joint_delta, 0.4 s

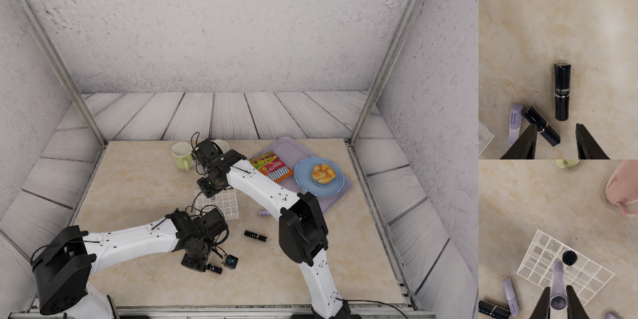R joints 43 122 114 -56 3 3, 388 37 148, 35 25 -90, 62 -79 2, 16. L joints -56 94 62 -51 0 54, 177 52 64, 8 -10 -99, -94 33 -11, 38. Camera -129 -57 884, 66 0 -75, 0 -100 0

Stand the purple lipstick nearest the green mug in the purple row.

R498501499500500505484 L500500500500501500501
